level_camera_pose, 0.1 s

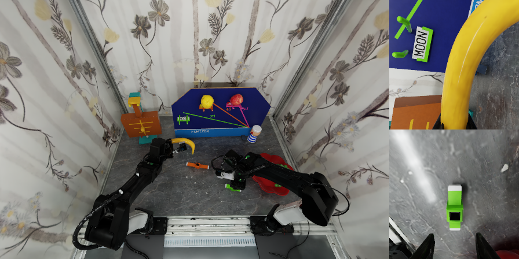R 229 830 301, 0 100 -1, 29 0 96, 46. L -124 728 495, 22 44 87, 24 84 -48, 22. Camera 912, 1 78 63, 100 -1 0
R557707325500600499529500596046 L469682374522544587524584452022

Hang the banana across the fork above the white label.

R557707325501600499529500596046 L470666381520515597527594480000
